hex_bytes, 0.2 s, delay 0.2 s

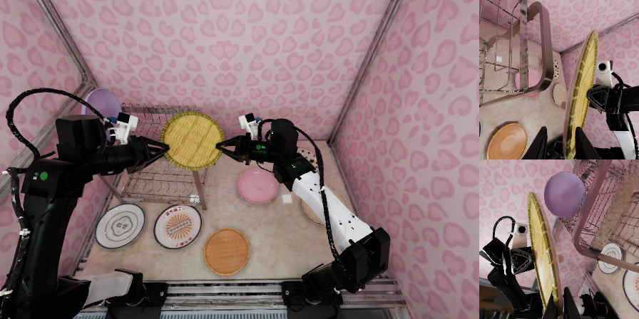R -60 462 436, -98 4 19, 10 94 34, 5. L -214 433 396, 69 42 59, 60 -79 -15, 30. Camera 890, -1 77 64, 100 1 0

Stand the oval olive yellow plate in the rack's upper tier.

800800800800800800FFF7FB80081B800800800AE9
